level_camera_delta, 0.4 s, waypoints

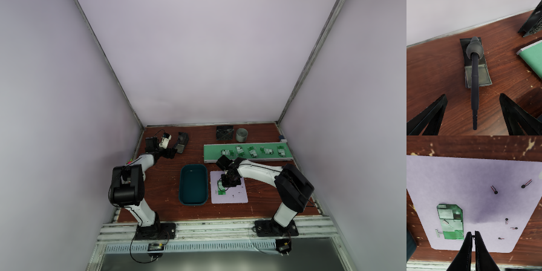R 123 860 330, -3 100 3, 100 3 6, 3. L -249 798 558, 31 65 69, 91 0 -40, 86. Camera 898, -3 77 64, 100 3 0

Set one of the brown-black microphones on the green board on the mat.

R455494499500504502497 L500500500500500500500
